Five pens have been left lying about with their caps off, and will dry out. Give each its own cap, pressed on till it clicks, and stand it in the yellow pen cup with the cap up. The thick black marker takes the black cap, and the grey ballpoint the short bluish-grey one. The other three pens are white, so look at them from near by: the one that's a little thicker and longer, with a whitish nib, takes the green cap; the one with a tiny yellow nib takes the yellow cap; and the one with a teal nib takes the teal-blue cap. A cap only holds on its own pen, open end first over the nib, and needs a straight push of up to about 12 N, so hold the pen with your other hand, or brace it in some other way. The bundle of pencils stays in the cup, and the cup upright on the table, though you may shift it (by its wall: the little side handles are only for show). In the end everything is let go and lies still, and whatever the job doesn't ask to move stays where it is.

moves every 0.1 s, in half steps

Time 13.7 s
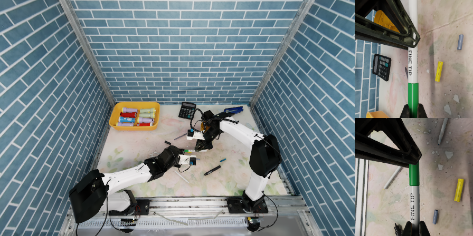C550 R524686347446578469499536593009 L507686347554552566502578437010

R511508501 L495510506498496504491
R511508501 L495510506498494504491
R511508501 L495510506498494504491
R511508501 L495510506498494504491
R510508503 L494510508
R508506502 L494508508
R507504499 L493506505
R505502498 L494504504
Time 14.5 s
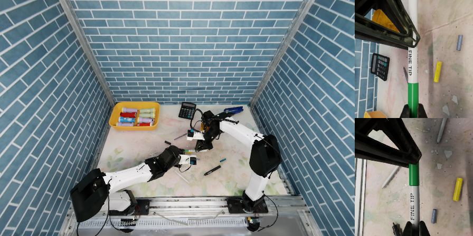C550 R525686348446579470499535594008 L508687347553553566503577436010

R504502497 L494504504
R504502497 L494504504
R504502497 L495504502
R504502497 L495504502
R504502497 L495504502
R504502497 L495504502
R504502497 L495504502
R504502497 L495504502
R504502497 L495504502
R504502497 L495504502
R504502497 L495504502
R504502497 L495504502
R504502497 L495504502
R504500497 L495504502
R504502497 L495504502
R504500497498500499527 L495504502
R504500497498500499527 L495504502
R501500498500498500520 L498502499
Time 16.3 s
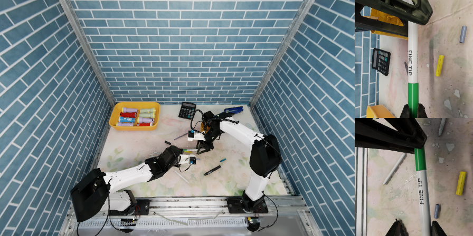C550 R526687347449580469501537593034 L506687348549554569502578437010

R489496503504498506500 L511498492498506495491
R487496504504496506500 L513496493498506495491
R488496505504496506500 L513496493498506495491
R510480494501488507500 L513496493498506495491
R533464483499480506500 L513496493498506495491
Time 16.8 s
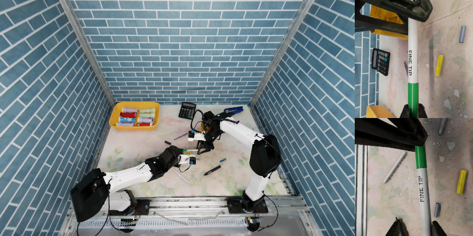C550 R528687346450580468500537593034 L506687348549554568502578437010

R564458497508474506500 L512496495498506495491
R590458512516474504500 L506498496
R606476521535468507500 L487510503504502518491
R612492526554460509500 L471520508511502539491
R606524491561448509513 L473502527521506565491
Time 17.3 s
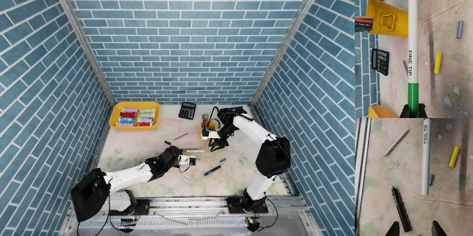C550 R544682348451582471490528595034 L505688348547556568497578438010

R600552459563438505513 L483476545529508580491
R583576426555436503507 L513422572538514592491
R571584415551438501500 L524392584544518603491
R546572418534454504500 L539374585543520610491
R529558425520470506500 L543370578541520613491
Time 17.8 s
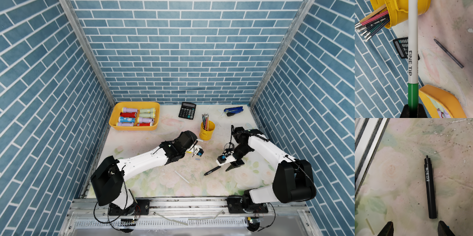C550 R562696325457586474460507591047 L512670366520555581449577461010

R511532465513480505500 L544388568534516601491
R504518493512488504500 L545406557527512588491
R501506516512492504500 L543446544516508569491
R500504518510494503500 L544474536509504552491
R499504515508496502500 L537506524502504530491
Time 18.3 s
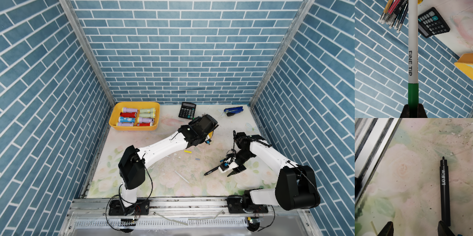C550 R564698321457586474455504589047 L524654379505546589421556475010

R498504513508496502500 L536522518497504514491
R499504511506498501500 L521518506496504507491
R498502508 L514504503
R500502504 L508496497
L509492496
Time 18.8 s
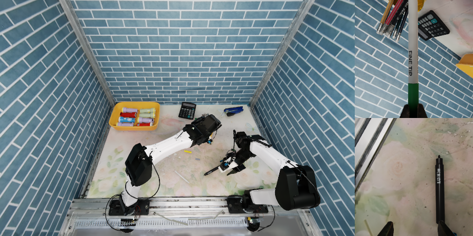C550 R563699323456587476453501588047 L526658381503547588419552475010

L509492496
L509492496
L508496497
L506502496
L504504497
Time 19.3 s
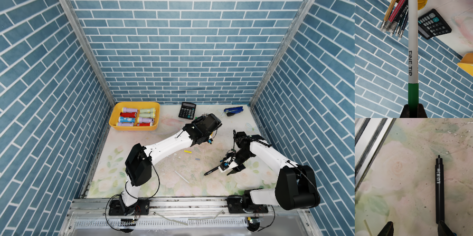C550 R563699323456587476453501588047 L527656381503547588418552475010

L504506497
L504504497
L504502497
hold
hold
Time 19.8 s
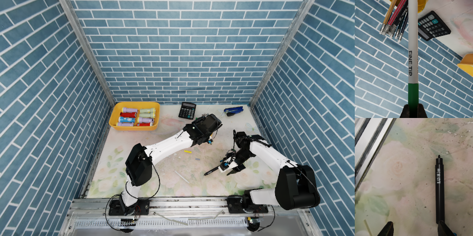C550 R563699323456587476453501588047 L527657381504548588418552475010

hold
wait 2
L503500511501498498491
L507502522
L512510520
L516518513
